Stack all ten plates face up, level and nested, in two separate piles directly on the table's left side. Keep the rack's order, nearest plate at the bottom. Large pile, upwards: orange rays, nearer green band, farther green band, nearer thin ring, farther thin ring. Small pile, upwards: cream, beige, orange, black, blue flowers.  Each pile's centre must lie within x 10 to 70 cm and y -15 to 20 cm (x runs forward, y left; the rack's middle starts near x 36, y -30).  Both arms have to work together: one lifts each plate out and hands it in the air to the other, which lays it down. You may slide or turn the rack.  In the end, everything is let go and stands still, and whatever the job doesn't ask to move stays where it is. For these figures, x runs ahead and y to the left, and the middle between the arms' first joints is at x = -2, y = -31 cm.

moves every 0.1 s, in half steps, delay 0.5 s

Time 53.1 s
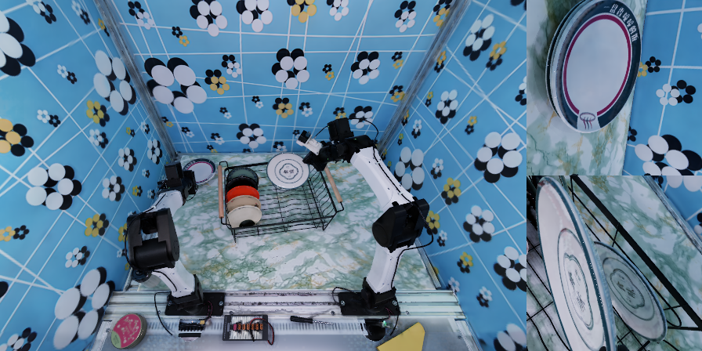C551 R537661397445573542559498581004 L417686401497557582494418557036

R437428480460556568496 L635430423496560500500
R435416483466556568496 L653444428496558498500
R433414489466556568496 L663450430496558498500
R435420490466556568496 L657446432498554499500
R440424494465556566496 L644440438502548501500
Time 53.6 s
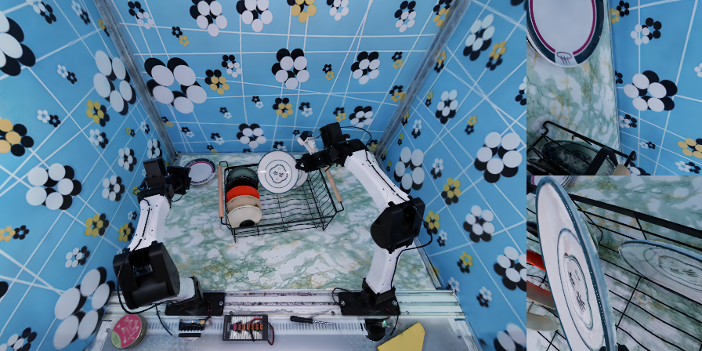C551 R529666391440573533578544544004 L426664386520554582511416553036

R444424498468556565496 L637440439504546502500
R456422507479548554496 L603452446502536501500
R467418512491538546496 L574462455502526501500
R479416519505524535496 L538478466499514502500
R489418521515514526496 L518486473497508501500
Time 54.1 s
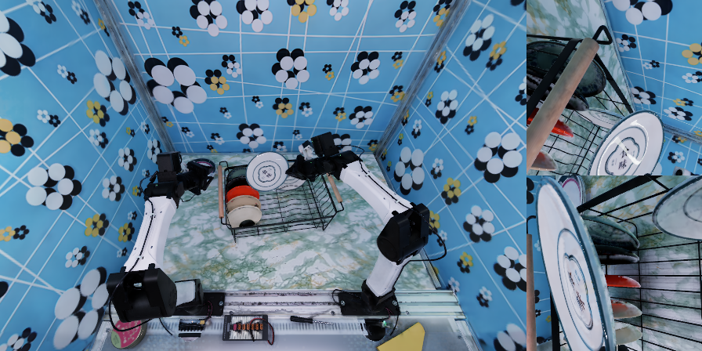C551 R518665383433566535569573494004 L457653377549552570528415544036

R491422522522506520496 L509488478497506501500
R491424520523502517496 L506486481
R491424516525500517496 L506486481
R491426516526498515496 L506488481
R491430516524498515496 L505490483
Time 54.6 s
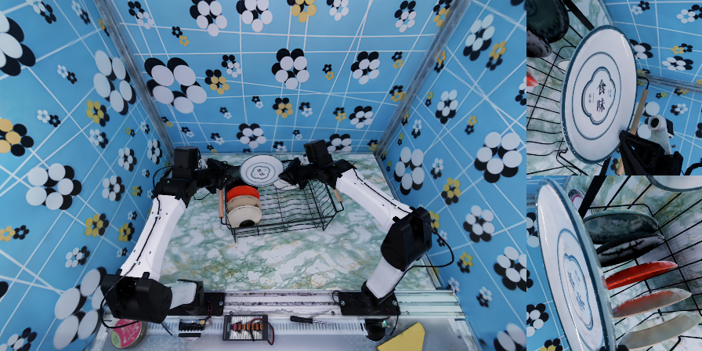C551 R513665381432562538551578464004 L471648373560551562534414538036

R492446514519498511496 L504494486
R493466512514498508496 L502494490
R494480508508498506496 L502496496
R496486505506498502496
R497492501
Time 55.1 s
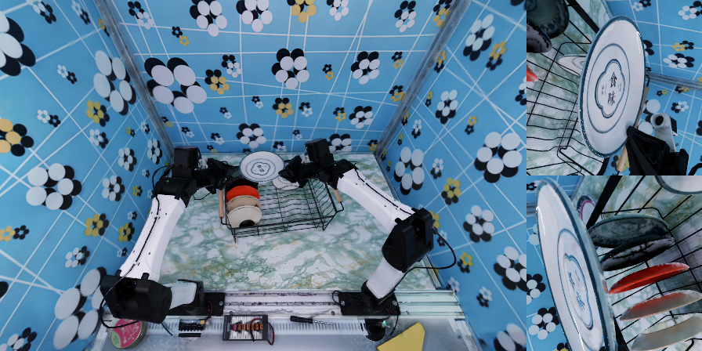C551 R512660382430557542547582466004 L471647371560551561535414538036

R499494502
hold
hold
R500506500
R503508499
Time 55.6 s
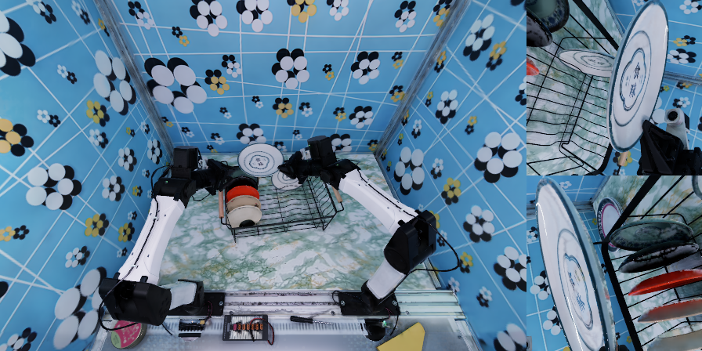C551 R511656384428553545544585471004 L472646370561552560535414538036

R503508499
R503508499
R503508499
R503508499
R503508499
